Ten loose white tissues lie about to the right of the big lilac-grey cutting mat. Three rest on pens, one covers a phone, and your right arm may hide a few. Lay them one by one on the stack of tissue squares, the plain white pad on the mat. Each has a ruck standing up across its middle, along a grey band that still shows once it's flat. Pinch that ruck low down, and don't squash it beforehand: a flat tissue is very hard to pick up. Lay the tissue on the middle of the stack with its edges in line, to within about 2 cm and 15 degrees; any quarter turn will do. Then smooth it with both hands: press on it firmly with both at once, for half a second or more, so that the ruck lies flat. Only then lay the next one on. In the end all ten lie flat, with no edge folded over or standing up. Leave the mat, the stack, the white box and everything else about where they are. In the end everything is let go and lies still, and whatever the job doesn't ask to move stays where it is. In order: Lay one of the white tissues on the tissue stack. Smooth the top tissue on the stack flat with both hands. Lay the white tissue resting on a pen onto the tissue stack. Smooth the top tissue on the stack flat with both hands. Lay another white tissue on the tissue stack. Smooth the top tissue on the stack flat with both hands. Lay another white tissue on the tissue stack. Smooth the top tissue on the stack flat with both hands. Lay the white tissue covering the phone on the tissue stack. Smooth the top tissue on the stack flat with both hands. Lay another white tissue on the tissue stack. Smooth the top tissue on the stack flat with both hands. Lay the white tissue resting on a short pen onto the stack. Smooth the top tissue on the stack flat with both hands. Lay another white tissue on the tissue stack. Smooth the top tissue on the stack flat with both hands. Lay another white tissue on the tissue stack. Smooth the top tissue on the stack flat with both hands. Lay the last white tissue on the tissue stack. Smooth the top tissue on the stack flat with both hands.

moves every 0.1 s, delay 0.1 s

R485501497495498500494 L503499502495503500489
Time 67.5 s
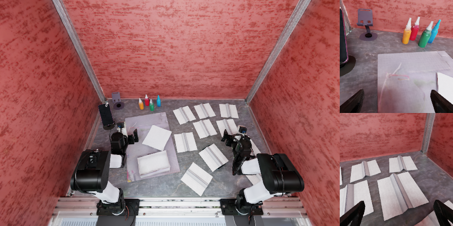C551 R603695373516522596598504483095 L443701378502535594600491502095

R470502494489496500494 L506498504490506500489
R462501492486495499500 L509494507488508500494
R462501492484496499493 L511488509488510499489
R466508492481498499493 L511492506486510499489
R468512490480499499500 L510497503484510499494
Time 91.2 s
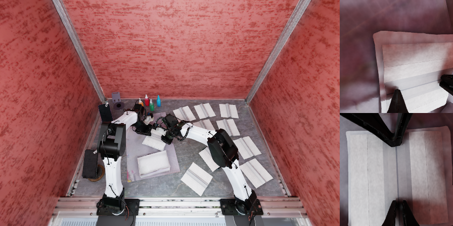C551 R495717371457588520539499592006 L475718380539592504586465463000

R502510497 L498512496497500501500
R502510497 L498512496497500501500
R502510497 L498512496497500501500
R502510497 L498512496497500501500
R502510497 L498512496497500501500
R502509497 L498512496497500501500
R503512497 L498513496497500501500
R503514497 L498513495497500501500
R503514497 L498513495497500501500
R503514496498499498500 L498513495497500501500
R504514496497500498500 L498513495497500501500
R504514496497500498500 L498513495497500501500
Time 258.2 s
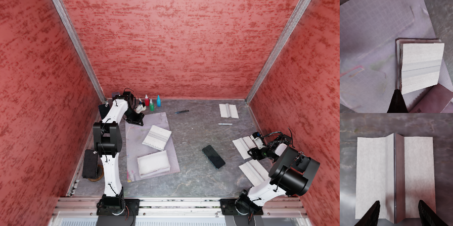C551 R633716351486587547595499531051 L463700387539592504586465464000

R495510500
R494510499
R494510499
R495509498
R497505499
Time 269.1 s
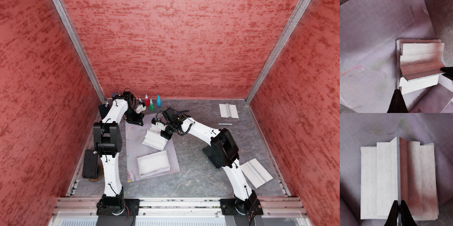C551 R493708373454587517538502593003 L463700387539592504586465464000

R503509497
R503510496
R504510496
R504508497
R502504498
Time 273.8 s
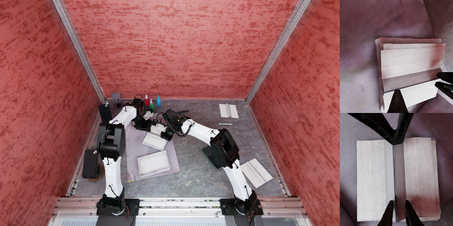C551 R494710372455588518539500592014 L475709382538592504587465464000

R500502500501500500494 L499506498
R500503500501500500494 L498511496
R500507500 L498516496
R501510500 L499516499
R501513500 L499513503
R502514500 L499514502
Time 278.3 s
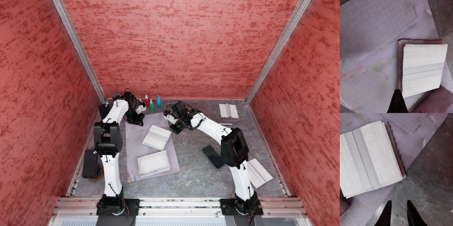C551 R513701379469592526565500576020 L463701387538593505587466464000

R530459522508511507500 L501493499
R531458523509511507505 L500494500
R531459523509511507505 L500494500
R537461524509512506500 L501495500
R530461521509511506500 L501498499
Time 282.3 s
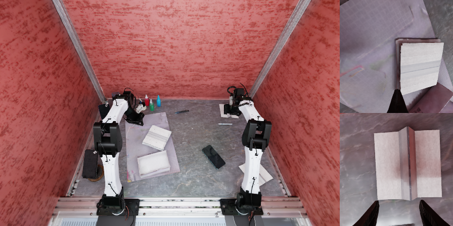C551 R612709423506591541599499489054 L464699387539592503586465463000

R512476514508499500500
R512476513508499500500
R513476514508499500500
R511473514508499500500
R508472513508499500500
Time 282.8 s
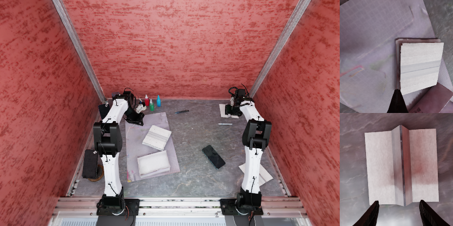C551 R615712424506591541599499489054 L464699387539592503586465463000

R506470511508499500500
R504470510508499500500
R505470510508500500500
R505470510508500500500
R505471509508500500500
R504475507506500500500
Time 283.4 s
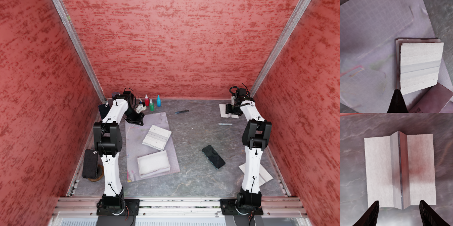C551 R616710425506590543599499489054 L464699387539592503586465463000

R502480504505500499500
R500481503504499499500
R498486501
R498491501
R499498500
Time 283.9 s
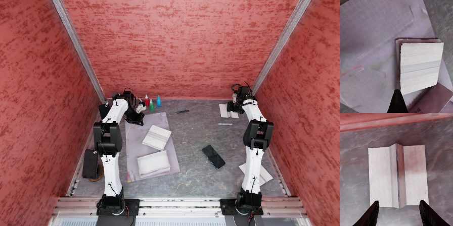C551 R617705427506588547599499489054 L464699387539592503586465463000

R499503500
R499503500
R499503500
R499503500
R499503500
R499503500
R499503500
R499503500
R500503500
R500513499500499500500
R500522498500497500500
R499523497499497500500
R498521498499497500500
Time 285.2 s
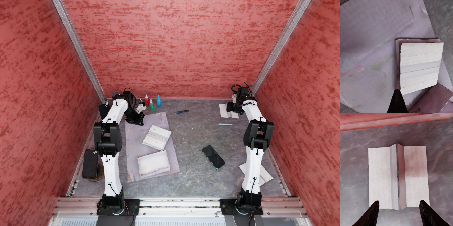C551 R617708426505588547600499491054 L464699387539592503586465464000

R499515502502497500500
R500519501
R499520498
R500515500
R501515501
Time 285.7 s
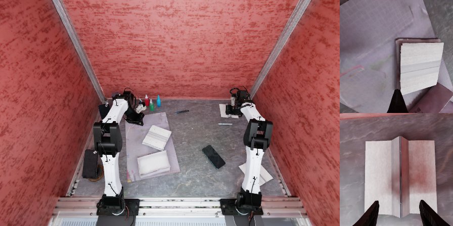C551 R617713427504587549600499493054 L464699387539592503586465464000

R500518499
R500522498
R500526496497500501500
R500525496496500501500
R500525495496500501500
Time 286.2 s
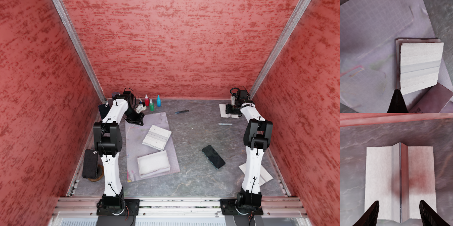C551 R617712429505586551600498494054 L464699387539592503586465464000

R500524494495500501500
R500524494495500501500
R500524494495500501500
R500524494495500501500
R500522494496500501500
R500514495
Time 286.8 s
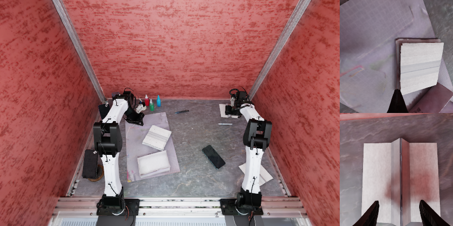C551 R617716428504587550600499494054 L464699387539592503586465464000

R500506498
hold
hold
hold
R501501500500500500460
R501501500500500500460
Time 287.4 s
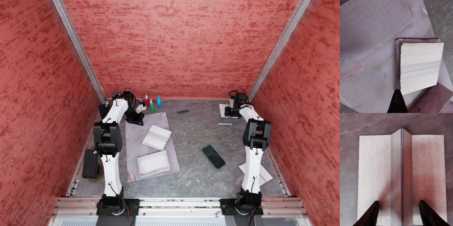C551 R617718427504587548600499494045 L464699387539592503586465464000

R501501499500500500464
R500505494497500501484
R500506493496500501495
R500506493496500501500
R500506493496500501500
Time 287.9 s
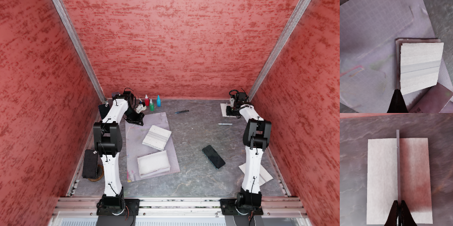C551 R617717429504586551600499494003 L464699387539592503586465464000

R500505494496500500500
R499488493497500500498
R499471492497501500498
R499453490498499500498
R499437490499496500498
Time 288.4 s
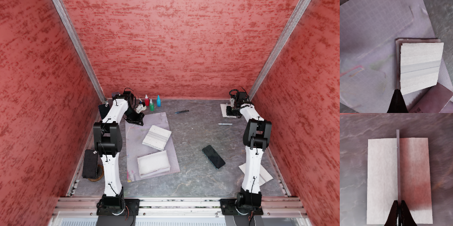C551 R617716427503588547600500494002 L464699387539592503586465464000

R498419489503491499498
R499424496507492499498
R496416493509488499498
R482415488510483500498
R483425493511486500498
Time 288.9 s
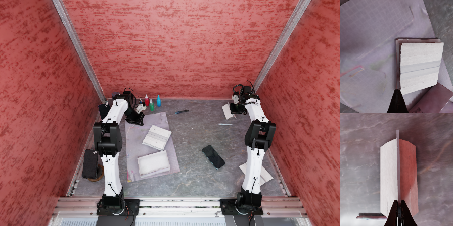C551 R616703420498592539600501503002 L464699387539592503586465464000

R472422488511483500498
R464435489511483500498
R455446488511483500498
R448454488511484500498
R458461495511488500498
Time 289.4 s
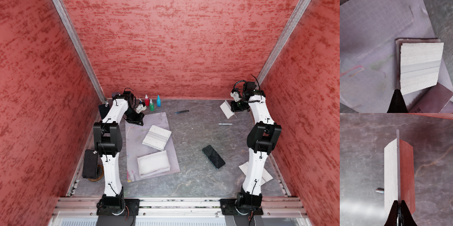C551 R607690412489592537598503520002 L464699387539592503586465464000

R461464500513489500498
R462467500513489500498
R458467496513488500498
R465463503515490501498
R461461503516489501498
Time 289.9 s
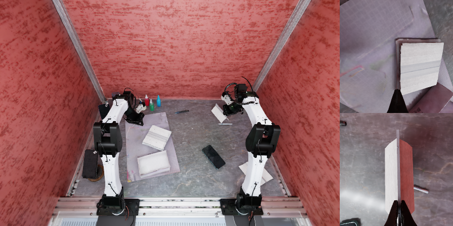C551 R593690404484593533594505533002 L464699387539592503586465464000

R460463502515489502498
R455466497514488502498
R463466502514490502498
R460466501514490502498
R459466500514490502498
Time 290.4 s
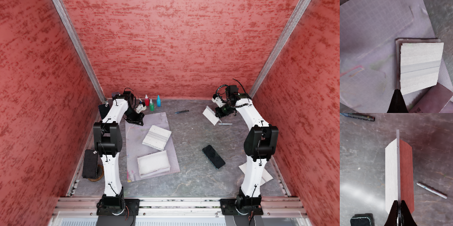C551 R579689399479593531589505545002 L464699387539592503586465464000

R454467496513489503498
R462467499514491503498
R461467500514490503498
R460467498513490504498
R454467496513488504498
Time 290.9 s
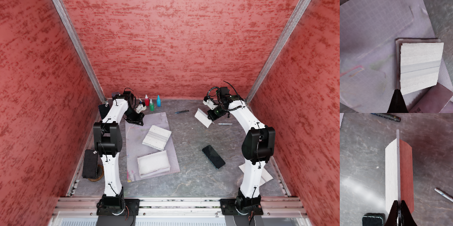C551 R567689394475592529583505555002 L464699387539592503586465464000

R461468498513490504498
R459468497513490504498
R459468497513490505498
R454468494512489505498
R461469497512491505498
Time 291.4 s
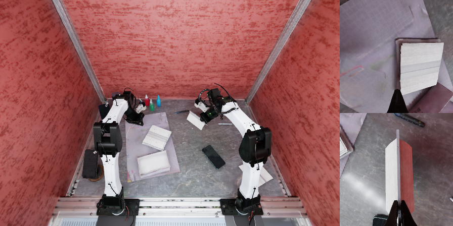C551 R554688389472592526576505565002 L464699387539592503586465464000

R459469496512490506498
R458468495512490506498
R452468493512489506498
R459468496512491506498
R458468496511490507498
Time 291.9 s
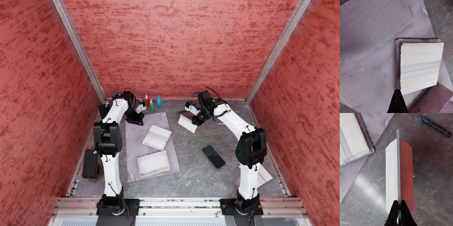C551 R540688383468592522567506574002 L464699387539592503586465464000

R457468497511490507498
R451468496511489507498
R458471498510491507498
R456477495508490506498
R456482494507490505498
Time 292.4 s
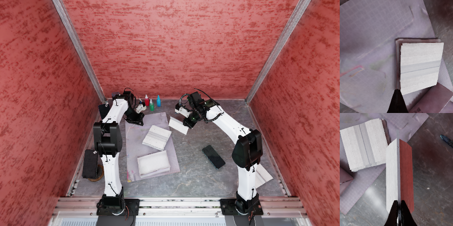C551 R526685378464591521558504582002 L464699387539592503586465464000

R451482492507489506498
R459481494507491506498
R457481494506491506498
R455482495506490506498
R452484495506490506498
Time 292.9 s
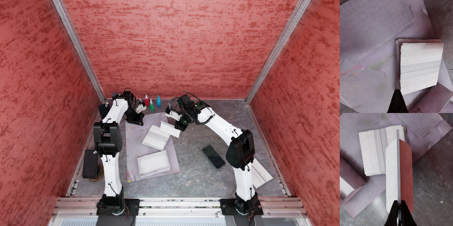C551 R514686373461591517548505587002 L464699387539592503586465464000

R459486493506491506498
R464490496505493506498
R470491503506496507498
R471491508506497507498
R473491508506498507498
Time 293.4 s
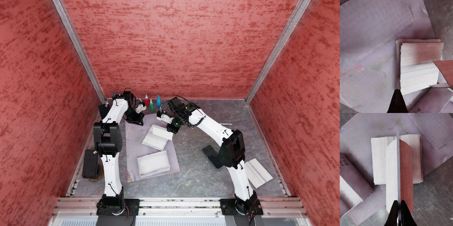C551 R504689370461591512541505591002 L464699387539592503586465464000

R472487509507498508498
R473484507508498508498
R473482508508498509498
R474482510508499509498
R474482510508499509498
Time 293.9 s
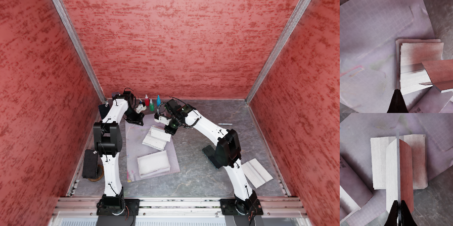C551 R500693370461592511539506592002 L464699387539592503586465464000

R474483510508499508498
R476481509508499508498
R478479508508499508498
R482478508507500508498
R482477508508500508498
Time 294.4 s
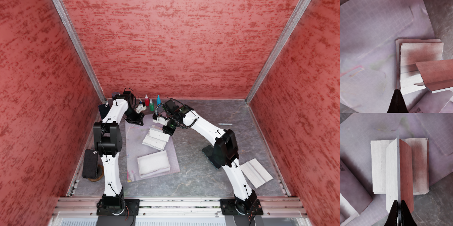C551 R498695371461592511538506592002 L464699387539592503586465464000

R483477508508500508498
R483478508507500508498
R484479508507500508498
R488481506506500506498
R494487504503500504498
R498490501502500502498
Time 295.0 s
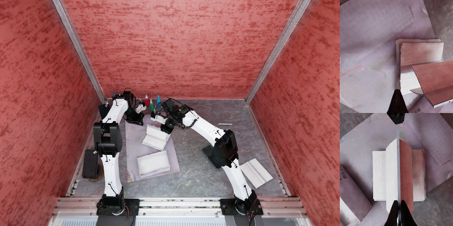C551 R494692372456589515538503593002 L464699387539592503586465464000

R499492501
R501495500
R501495499
R501495499
R501495499
R501496499
R501496499
R501497499
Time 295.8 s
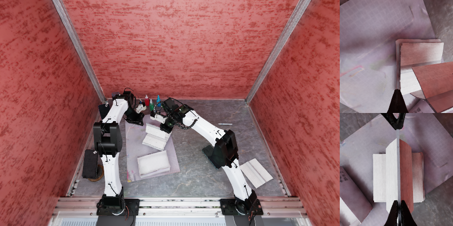C551 R493690373455588516538502593002 L464699387539592503586465464000

hold
hold
R501502499
R501502499
R501502499
R501502499
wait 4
R500515500
R500528500
R500527500
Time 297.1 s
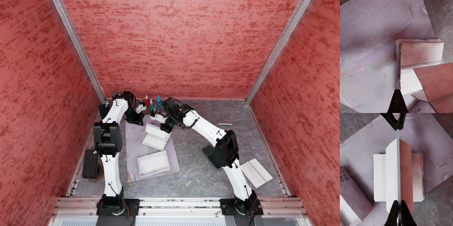C551 R494691372455588516538502593002 L464699387539592503586465464000

R498528502
R495523505502500503498
R495525505502500503498
R495518504502500502498
R495513505502500503498
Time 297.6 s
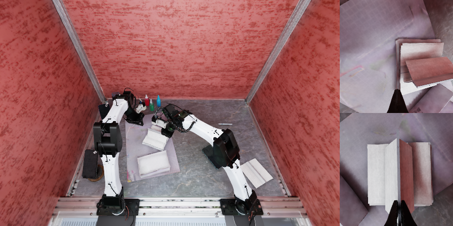C551 R495701371457589515538503592002 L464699387539592503586465464000

R495513504502500503498
R497517502
R498517501
R497514502
R497514502
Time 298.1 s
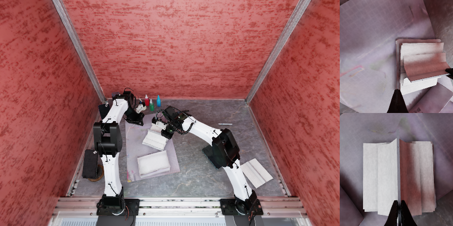C551 R495705372456588516538502593002 L464699387539592503586465464000

R497515502
R498515501
R498513500
R498512500
R499511500
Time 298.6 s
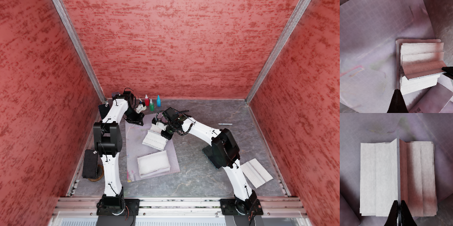C551 R494707373455588517538502593002 L464699387539592503586465464000

R499511500
R499511499
R499510499
R500508500
R500507500
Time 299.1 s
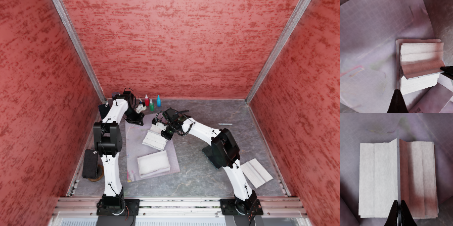C551 R494708373454587517538502593002 L464699387539592503586465464000

R500507499
R501507499
R501507499
R501506499
R501506499
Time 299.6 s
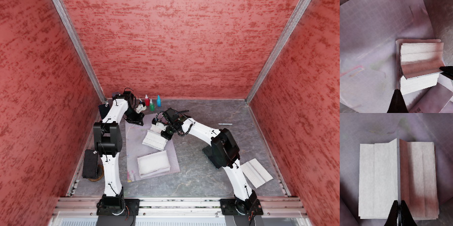C551 R494708373454587517538502593002 L464699387539592503586465464000

R501504500
R500502500
hold
hold
hold
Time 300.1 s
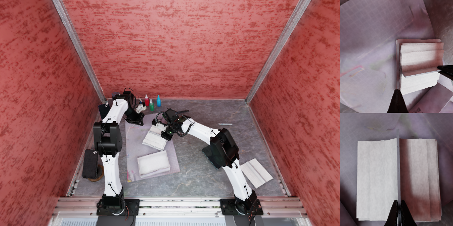C551 R494710372454587516538503592002 L464699387539592503586465464000

hold
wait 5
R500498500500500500514
R500498500500500500512
R500498500500500500509
hold
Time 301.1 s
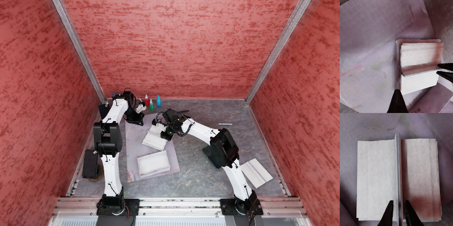C551 R494710372454588516538503592014 L464699387539592503586465464000

hold
hold
R500499500501500499500 L509505496
L517509493
L516509492
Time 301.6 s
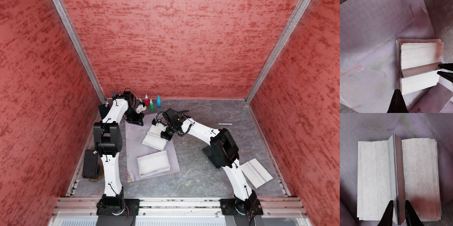C551 R494709372454588516538503592014 L464701386539592502586464464000

L519504494
L518498498505499500500
R501500501502501499500 L517498498505499500500
L514497500505499500500
L511498501504499500500
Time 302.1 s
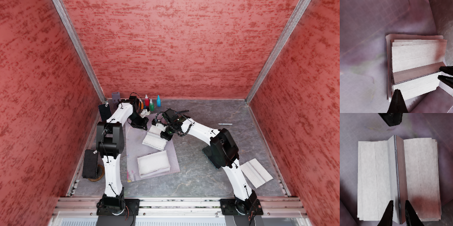C551 R494709372455588517538502592014 L470706382539592500586463465000

L508499501504499500500
L507499500504499500500
L507498499504500500500
R500500500501500500500 L508497500504500500500
L508497500504500500500
